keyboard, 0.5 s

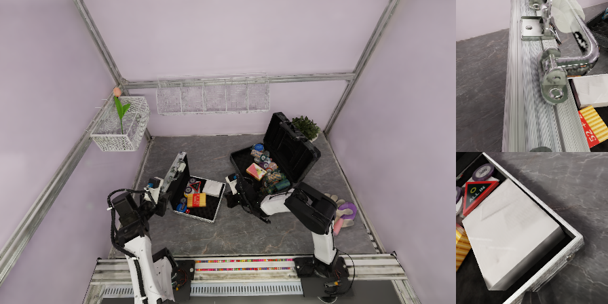R -43 862 423, -69 56 46, 71 42 57, 0. L -282 695 355, 29 45 84, 93 7 -36, 37. Camera 890, -3 78 63, 100 3 0

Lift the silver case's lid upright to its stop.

R> f1 L> a21 f2 w7 k3 q1 l6 x4
